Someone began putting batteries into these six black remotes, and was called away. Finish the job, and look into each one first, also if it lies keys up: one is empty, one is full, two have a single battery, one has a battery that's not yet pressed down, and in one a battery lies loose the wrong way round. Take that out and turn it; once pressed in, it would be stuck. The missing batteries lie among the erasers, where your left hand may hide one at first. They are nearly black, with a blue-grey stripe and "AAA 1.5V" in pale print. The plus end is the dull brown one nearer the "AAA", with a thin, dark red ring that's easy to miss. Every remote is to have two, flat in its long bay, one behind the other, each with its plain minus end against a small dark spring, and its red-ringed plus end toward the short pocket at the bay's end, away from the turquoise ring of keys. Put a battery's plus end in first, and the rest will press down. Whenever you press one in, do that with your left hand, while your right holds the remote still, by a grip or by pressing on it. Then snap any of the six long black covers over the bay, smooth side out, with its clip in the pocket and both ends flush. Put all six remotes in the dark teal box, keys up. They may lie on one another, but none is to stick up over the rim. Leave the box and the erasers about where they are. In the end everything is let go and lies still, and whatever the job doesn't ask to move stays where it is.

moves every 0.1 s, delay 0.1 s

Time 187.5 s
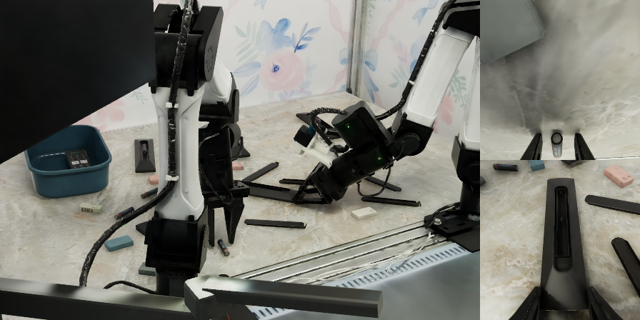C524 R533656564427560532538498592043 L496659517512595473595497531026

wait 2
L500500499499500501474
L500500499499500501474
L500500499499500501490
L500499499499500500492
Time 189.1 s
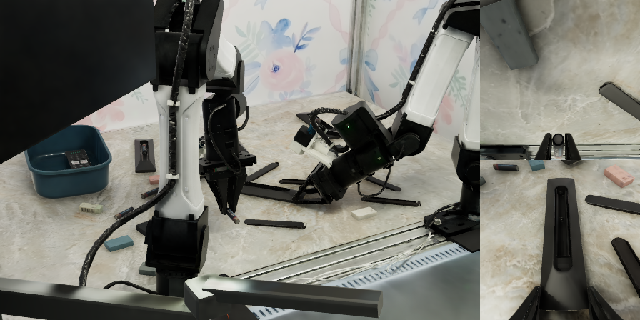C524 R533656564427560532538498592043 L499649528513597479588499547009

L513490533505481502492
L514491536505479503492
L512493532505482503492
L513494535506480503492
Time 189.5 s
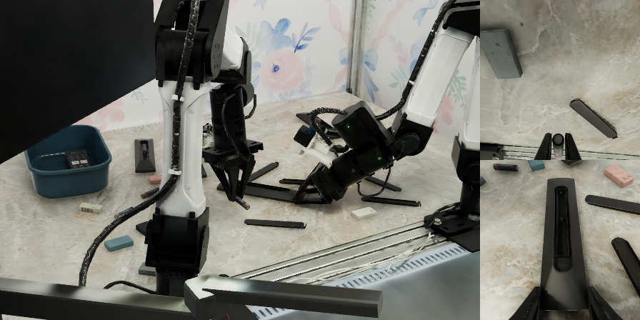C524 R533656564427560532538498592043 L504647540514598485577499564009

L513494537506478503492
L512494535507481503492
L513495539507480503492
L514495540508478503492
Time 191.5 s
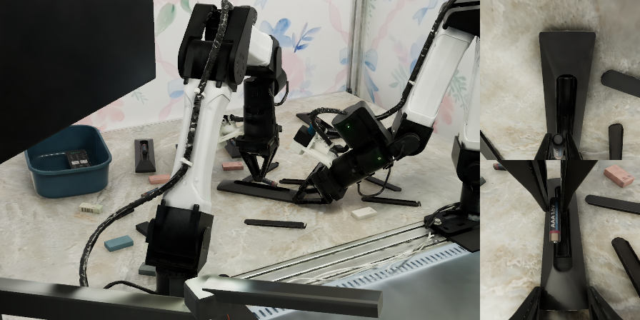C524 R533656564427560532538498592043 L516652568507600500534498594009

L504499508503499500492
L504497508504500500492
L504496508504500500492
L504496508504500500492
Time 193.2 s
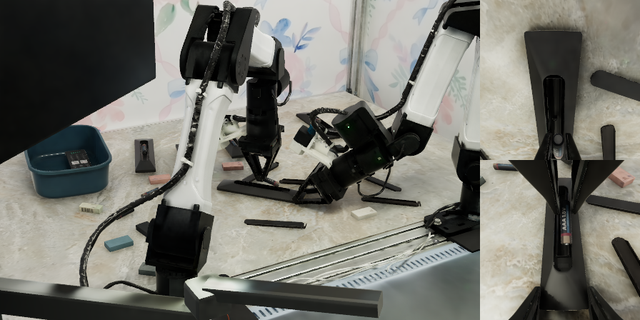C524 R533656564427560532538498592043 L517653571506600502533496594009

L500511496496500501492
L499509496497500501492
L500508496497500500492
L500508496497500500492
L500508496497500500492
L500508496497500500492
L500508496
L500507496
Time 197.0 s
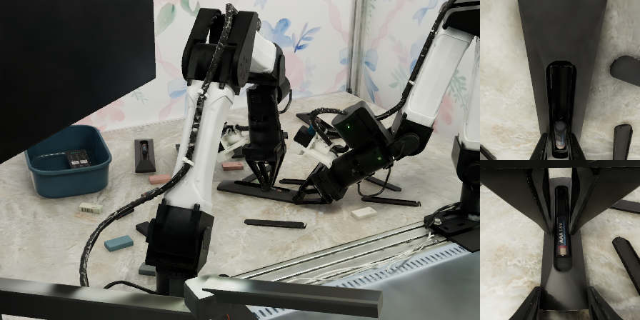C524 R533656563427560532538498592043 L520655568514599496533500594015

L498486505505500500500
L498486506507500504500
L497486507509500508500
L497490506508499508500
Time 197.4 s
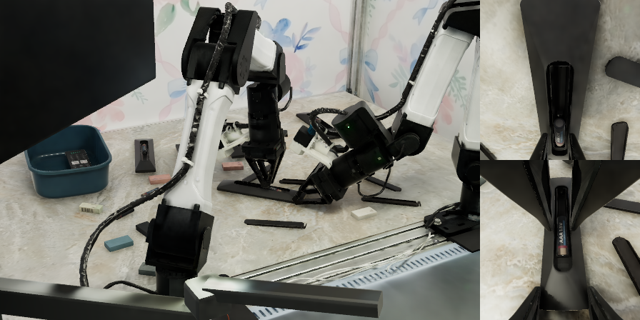C524 R533656563427560532538498592043 L520654568510599499534498594015

L497493506506499505500
L495494506504497503500
L495494506504497502500
L496494506504497501500
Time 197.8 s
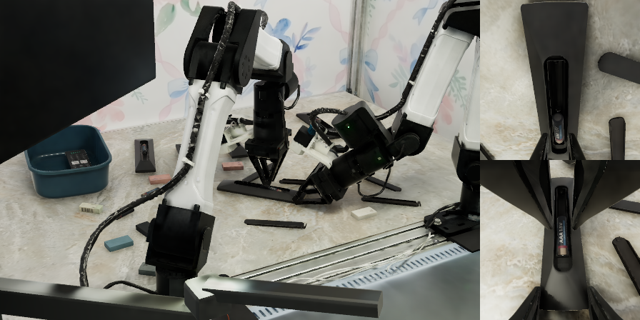C524 R533656563427560532538498592043 L520653568506600500536497593015

L497494505504498500500
L498495505503498500500
L498496504
L499499502
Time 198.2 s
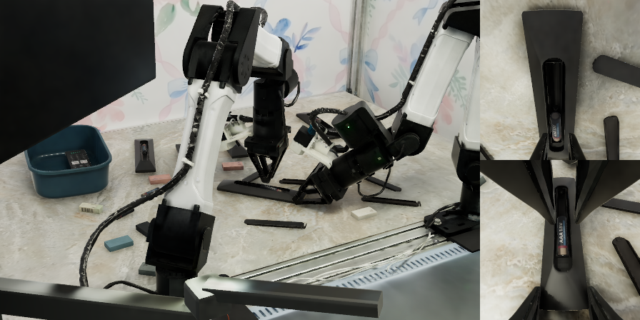C524 R533656563427560532538498592043 L520652569506600503534495594015

hold
hold
hold
hold
L499502499500500500485
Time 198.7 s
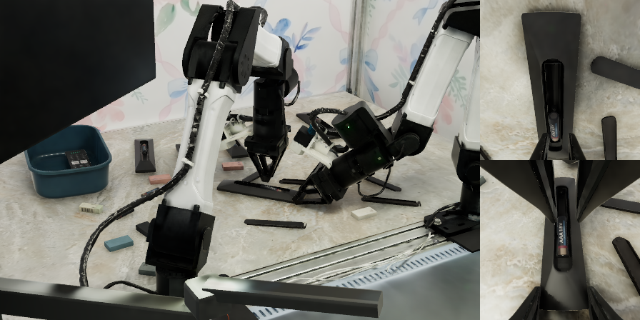C524 R533656563427560532538498592043 L520652570505600504534495594015

L497503498499500500485
L498503497
L498502497
L498502498
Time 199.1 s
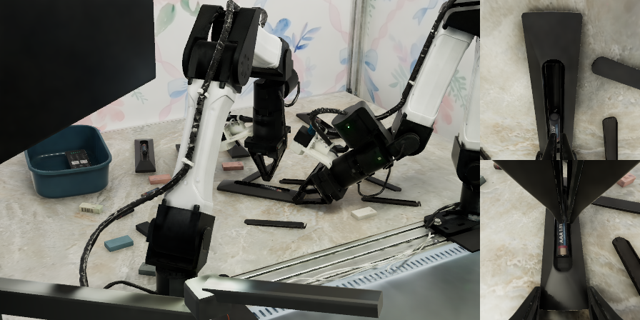C524 R533656563427560532538498592043 L520652569505600504534495594000

L498501499
L498507499498500501500
L498512498497500501500
L498517497496500502500
L497521496494500502500
L496531492492500503500
L495539490491500503500
L494542488491500503500
L495534490492500503500
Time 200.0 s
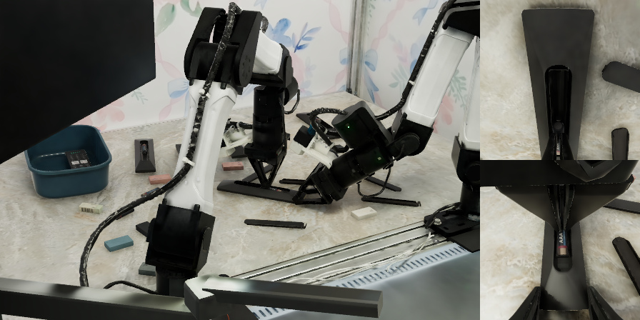C524 R533656563427560532538498592043 L519656569504600501534497594000

L496529490493500503500
L496529491493500503500
L497516495495500502500
L499503499498500501500
L499503499
L499504499
L499504499
L499504499
L499504499
L499504499
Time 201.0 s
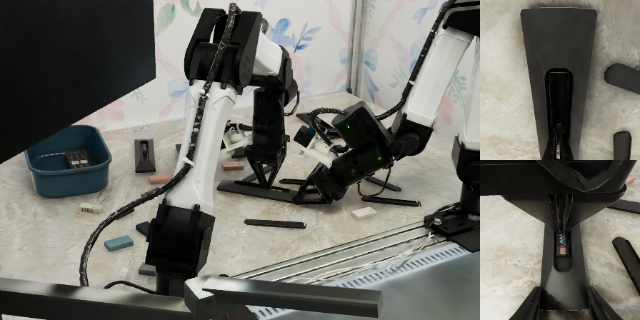C524 R533656563427560532538498592043 L519657569504600501534498594000

L499505499
L499506498
L499505498
L499503498
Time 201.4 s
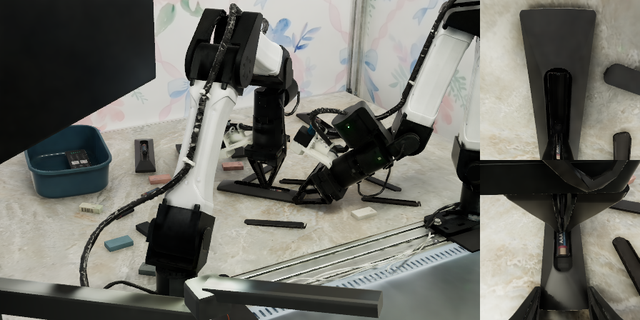C524 R533656563427560532538498592043 L519657569504600500534498594000

L499503498
L499503498
L499503498
L499491499
L500478500500500500500
L493471500500504500500
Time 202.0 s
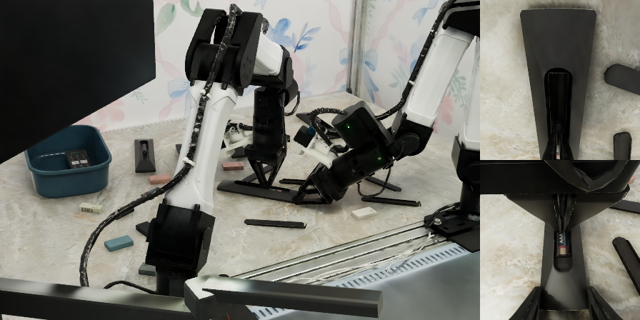C524 R533656563427560532538498592043 L519656569504600499534499594000

L487467501500508499500
L482471499499515498500
L481473499498522498500
L483476497498527497500
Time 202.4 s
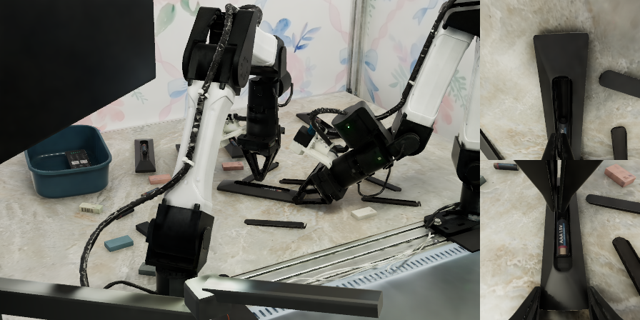C524 R533656563427560532538498592043 L514652569502600496540503592000

L486478496498529496500
L486482495498530495514
L486483495498531495507
L486484497498531494506
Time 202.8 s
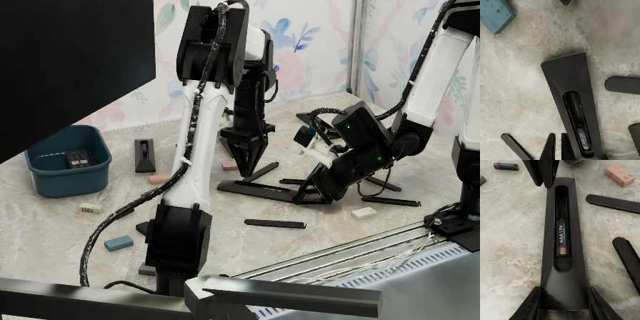C524 R533656563427560532538498592043 L507650567502599489561507579006

L486484497499531494500
L486485497499531494506
L486487496498531494505
L486488496498531494507
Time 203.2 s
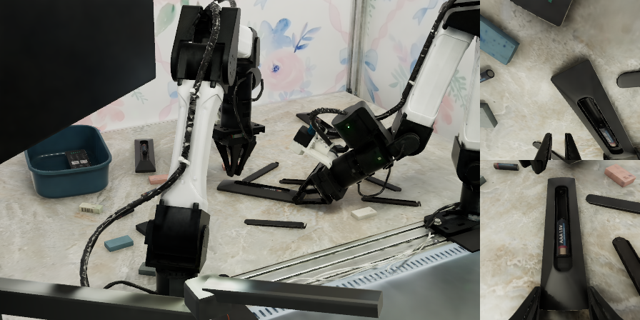C524 R533656563427560532538498592043 L501648565501599484580509559010

L486489497498531495505
L485491497498531495507
L485492497498531495505
L483494497498531496506
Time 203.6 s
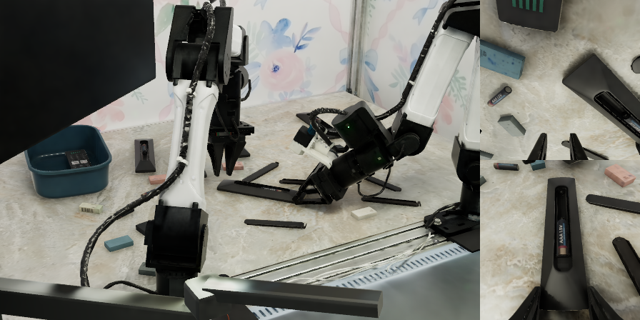C524 R533656563427560532538498592043 L495647564500598479594507535019

L482495497497531497500
L482497497497531497500
L482498497497531497500
L482499497497531497500
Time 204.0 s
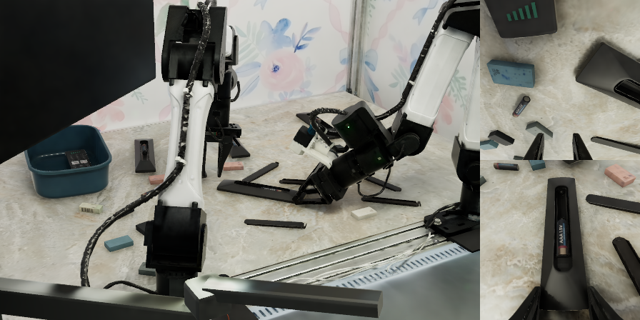C524 R533656563427560532538498592043 L487647562496597475600505504023

L482500496497531497500
L482503495496531497500
L484505494495529497500
L488503496497523497500
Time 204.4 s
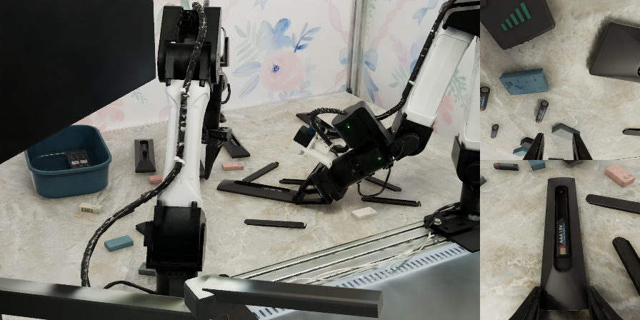C524 R533656563427560532538498592043 L481648562492596473598503480023

L492505498498518498500
L494505499499513498500
L495506500500511498500
L495507501501509498500
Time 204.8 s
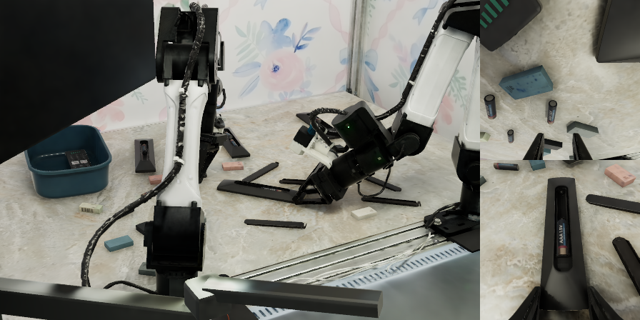C524 R533656563427560532538498592043 L478650561488595470593500464023

L495508502501508498500
L496507503502508498500
L498505504502506498500
L499502503502504498500
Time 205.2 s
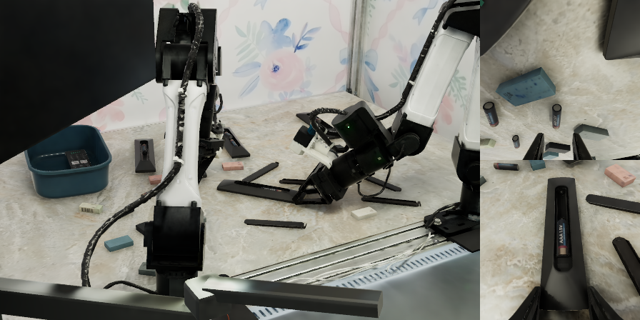C524 R533656563427560532538498592043 L476652560487594470590499457023

L500500504503502498500
L501500504503501498500
L501500503503501499500
L501499503
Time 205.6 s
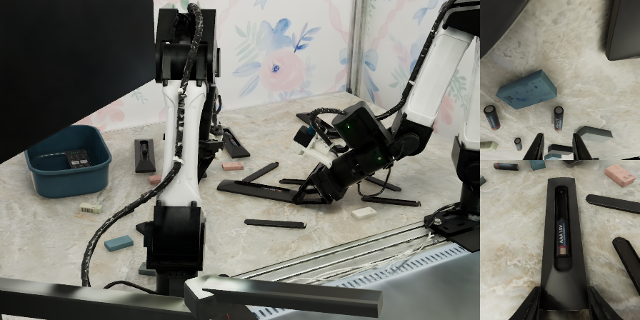C524 R533656563427560532538498592043 L476653560486594470590499456023

L502498503
L501497503
L501496502
L501496501
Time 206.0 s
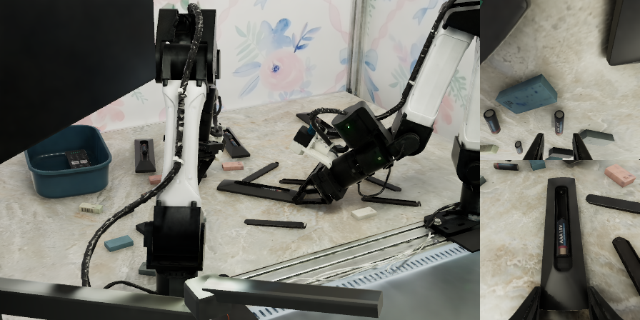C524 R533656563427560532538498592043 L476653561486595471589499455023

L501495501
L501495501
L501495501
L501496501
L501497500
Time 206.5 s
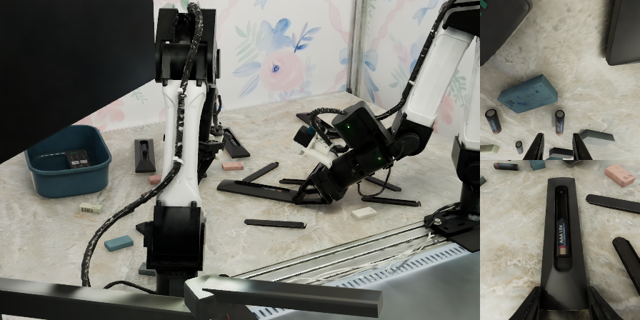C524 R533656563427560532538498592043 L476653561486595472589500455023

hold
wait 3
L500505499
L500509499
L500512499499501500500
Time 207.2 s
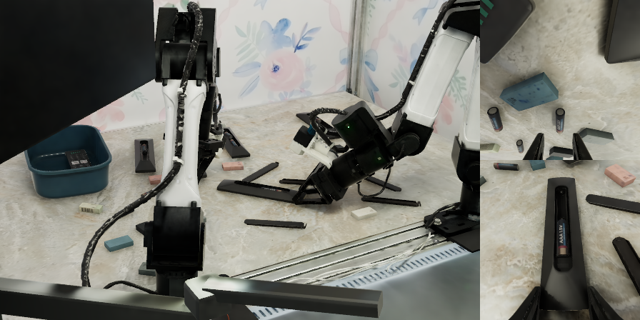C524 R533656563427560532538498592043 L476653560486595472589500455023

L500513500
L500510501
L500512501
L500513501
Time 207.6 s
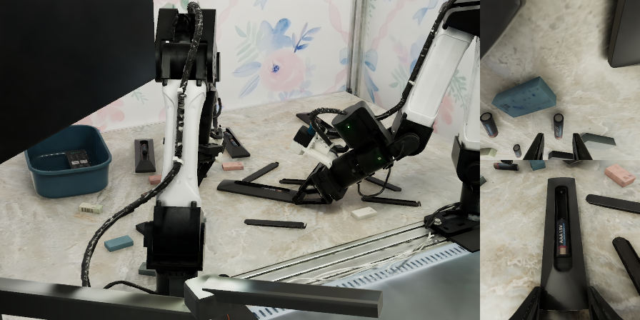C524 R533656563427560532538498592043 L476655560486595472589500455023

L500515501
L500514500
L500512500
L500511500
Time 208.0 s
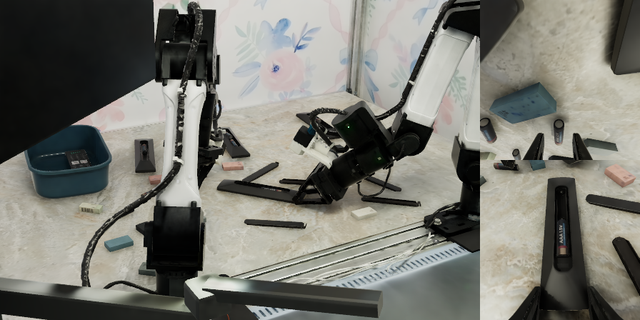C524 R533656563427560532538498592043 L476656561486595473589500455023

L500510500
L500510499
L500510499
L500509499
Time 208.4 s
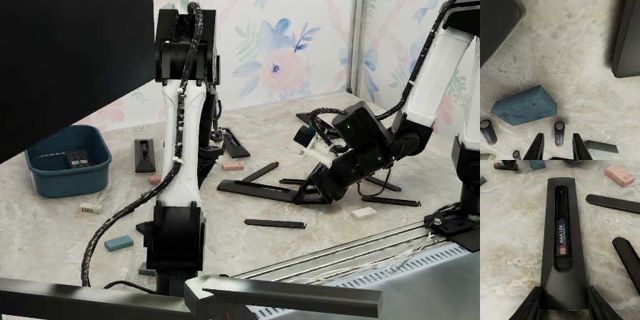C524 R533656563427560532538498592043 L476656561486596474589500455023

L500508498
L500506499
L500503499
hold
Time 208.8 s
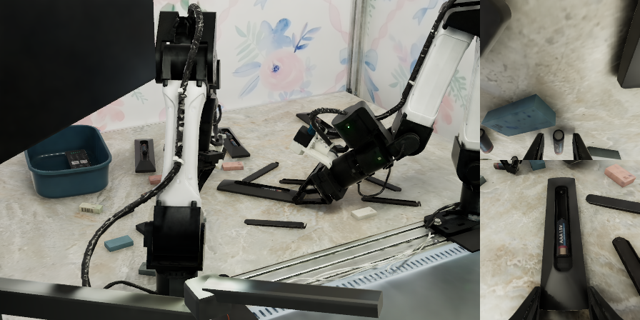C524 R533656563427560532538498592043 L476658561486595472589499454023

hold
hold
L500500500500500500477
L500500500500500500477
L500500500500500500491
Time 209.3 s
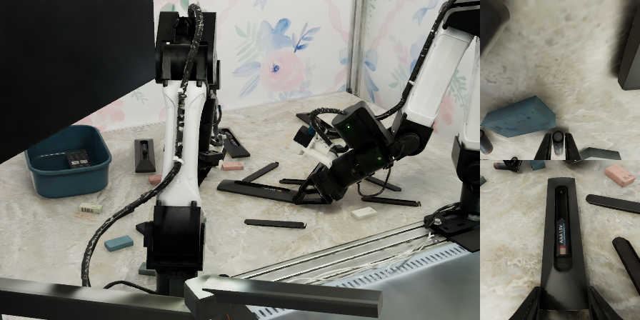C524 R533656563427560532538498592043 L476659561486595472589499454009

L500500500500500500492
L500500500500500500492
L502488500501498500492
L504477501501495500492
L506473503502488500492
L507470505504481500492
L508474504505476500492
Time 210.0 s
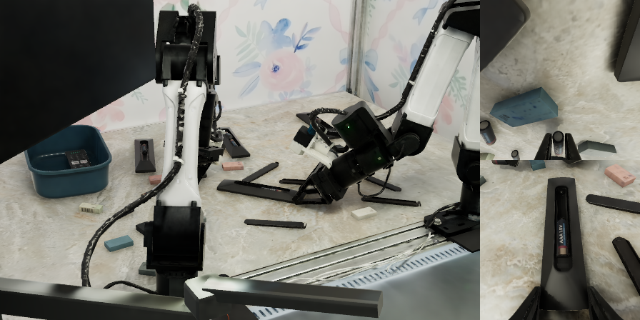C524 R533656563427560532538498592043 L476656561487595472591500459009

L510476502505473500492
L512476503505472500492
L513475506507471500492
L514476508507470500492
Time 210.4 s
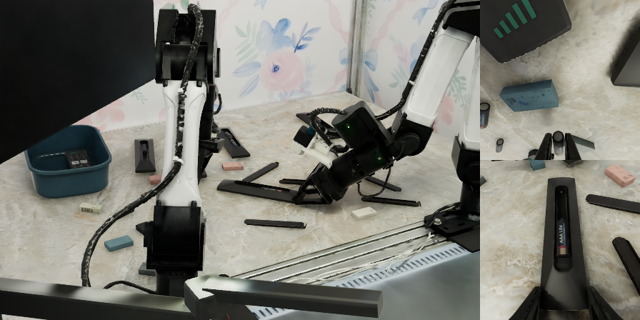C524 R533656563427560532538498592043 L479653562493596472598502480009

L515477508507470500492
L516476509508471500492
L517477509508471500492
L518478509508471500492
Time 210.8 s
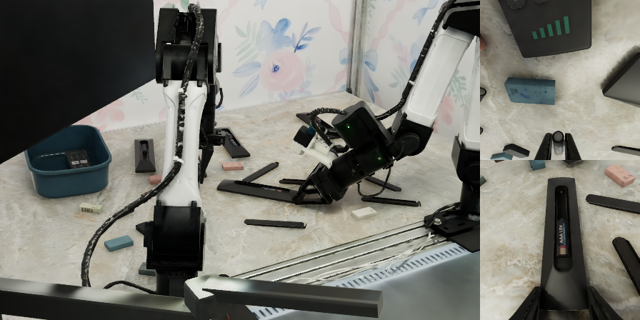C524 R533656563427560532538498592043 L482651563499597475600503507009

L518477512509471500492
L518477514510471501492
L517477516511470501492
L517478517512470500492
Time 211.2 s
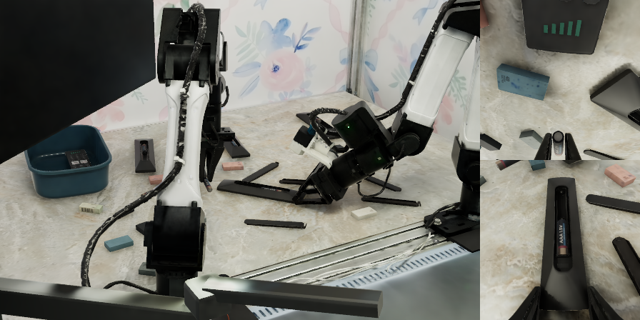C524 R533656563427560532538498592043 L487651564503597477594505533009

L517478517512470500492
L517479517512471500492
L518481516511471500492
L518482515511471500492
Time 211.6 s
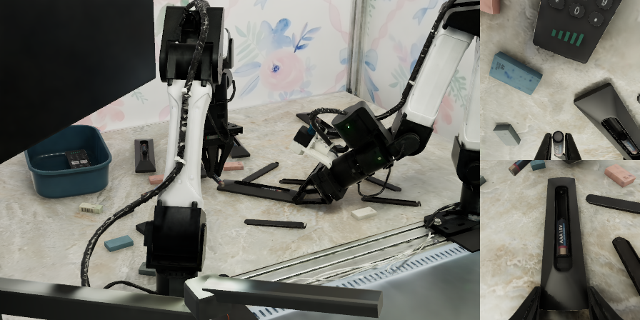C524 R533656563427560532538498592043 L492650567506599484582504557009

L517483514510470500492
L517484513510470500492
L516484513510470500492
L516486512510470500492
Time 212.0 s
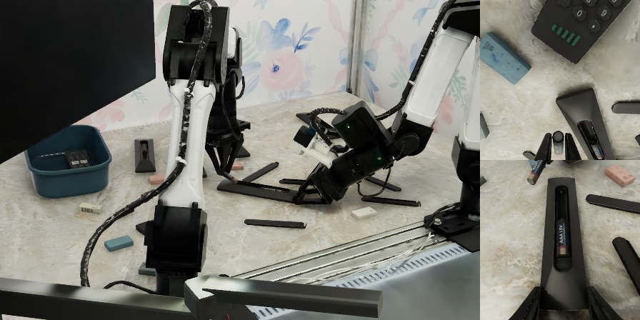C524 R533656563427560532538498592043 L497650570508599491565502576009

L516486512510470500492
L514488511510475500492
L512490511509481500492
L510490510508485501492
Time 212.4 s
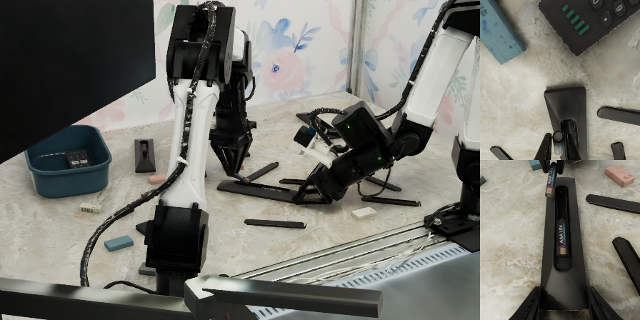C524 R533656563427560532538498592043 L502651572508600497544499590009

L508490510508488501492
L505492507506492501492
L502495505504495501492
L500496504503497502492
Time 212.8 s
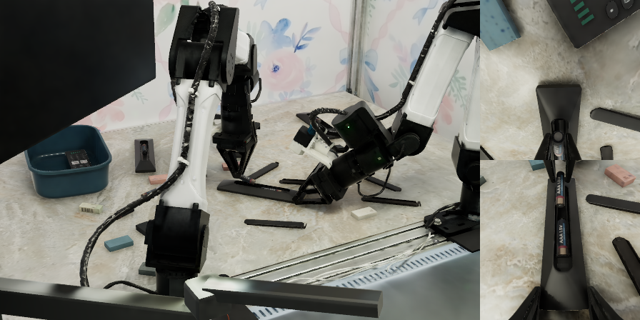C524 R533656563427560532538498592043 L505652573509600500536497593009

L500495504503498502492
L500495503503498502492
L500495503502498502492
L500495502502498502492
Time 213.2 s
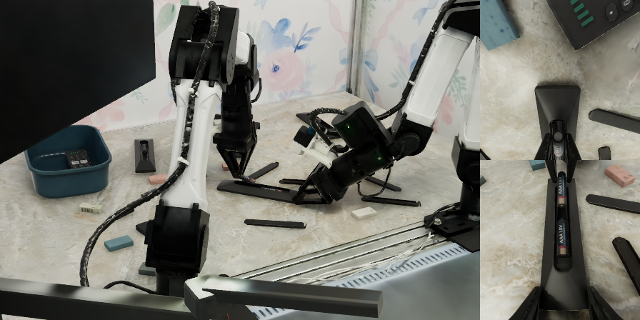C524 R533656563427560532538498592043 L505653574508600501534497594009

L500494502502499502492
L500494502
L500495502
L500495502
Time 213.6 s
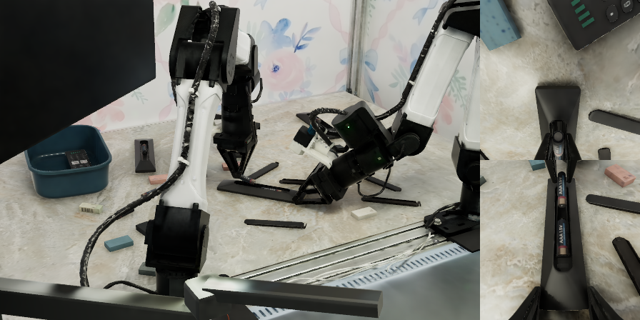C524 R533656563427560532538498592043 L505653574507600501534497594009

L500495502
L500495502
L500495502
L500495502
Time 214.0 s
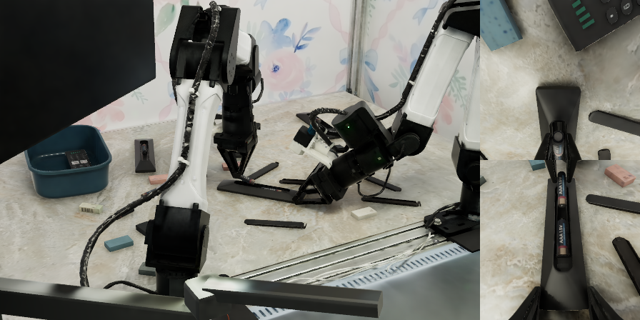C524 R533656563427560532538498592043 L505653574506600501533497594009

L501495502
L501495502
L500495502
L500496501
L500497500
hold
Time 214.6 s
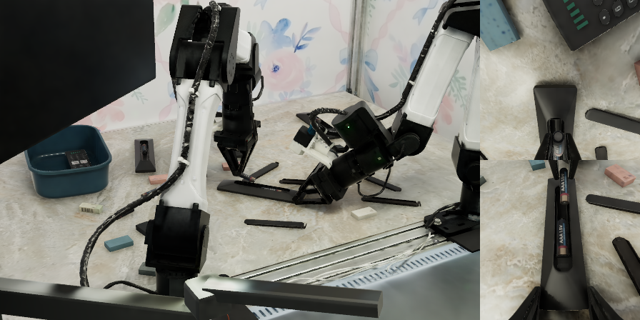C524 R533656563427560532538498592043 L505652575506600502533496594009

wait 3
L500504498
L500507498498500500492
L500510497
L500511497497500500492
L500513497496500500492
L500516496495500500492
L500517496495500500492
L500517496495500500492
L500517496495500500492
L500516496496500500492
L500516496496500500492
L500515497496500500492
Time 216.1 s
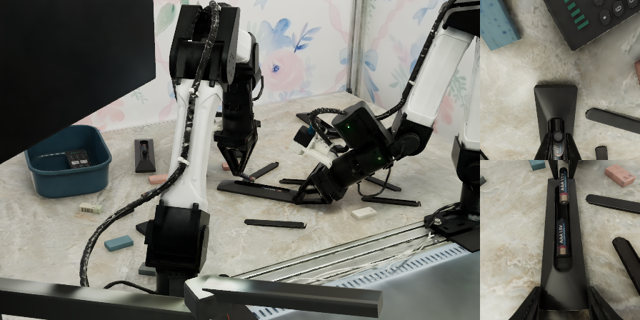C524 R533656563427560532538498592043 L505652574506600502533496594009

L500511497497500500492
L501506498
hold
hold
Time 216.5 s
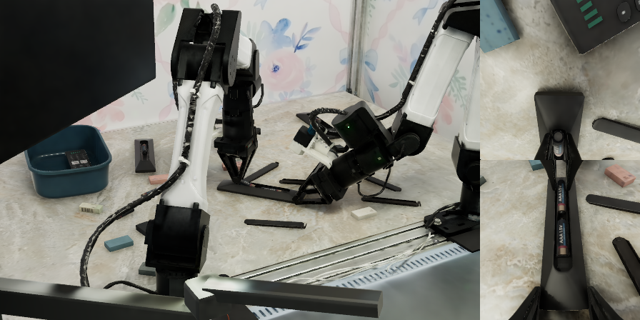C524 R533656563427560532538498592043 L505655574506600499533499594009

hold
L506500497499500496492
L511499495498500493492
L511498495498500493492
L508498496498500495492
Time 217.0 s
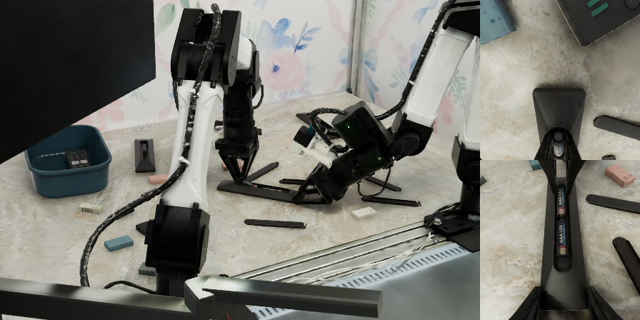C524 R533656563427560532538498592043 L506656573509600498533499594009

L506498497499500496492
L506498497499500496492
L506498497499500496492
L506498497499500497492
L506498497499500497492
L505498497499500497514
L505498497499500497506
L505498498499500497500
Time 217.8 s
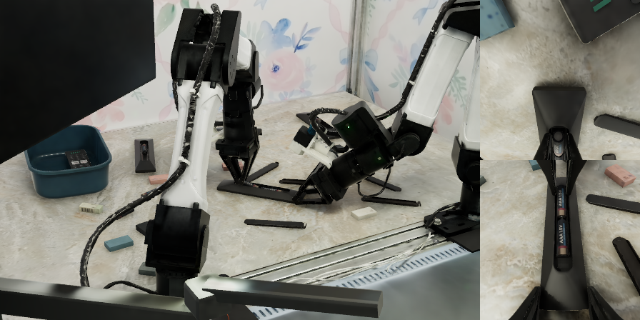C524 R533656563427560532538498592043 L507656573512599497533499594014

L499497500
L496497501
L495498502501500503500
L496497502501500503500
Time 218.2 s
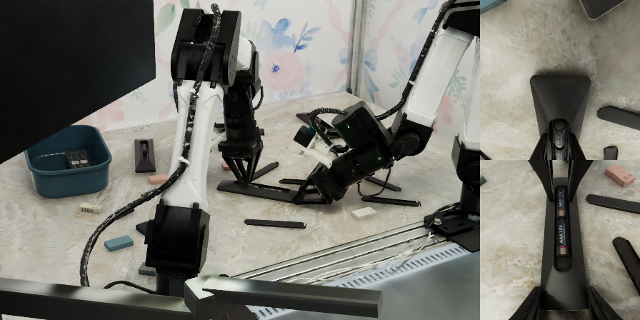C524 R533656563427560532538498592043 L509656572516599496533499594015

L496493503503500503500
L497488505504500502500
L498486505505500501500
L499484506505500500500
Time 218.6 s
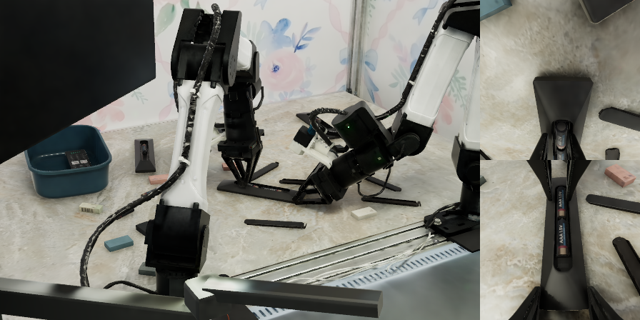C524 R533656563427560532538498592043 L509655572514599496533499594015

L496486507507500505500
L494490507509500511500
L495492507508500510500
L496494506506499507500
